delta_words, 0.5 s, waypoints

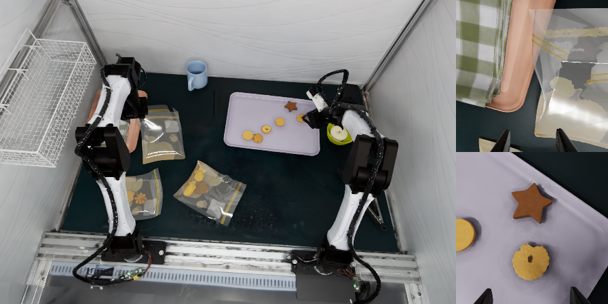R 343 892 635, -34 77 54, 85 1 53, 57. L -318 833 566, -16 99 4, 96 14 22, 33. Camera 961, 2 88 47, 100 -2 0

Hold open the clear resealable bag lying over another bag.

R tipaway 0 close 1 L left 2 down 26 away 2 cw 2 open 1
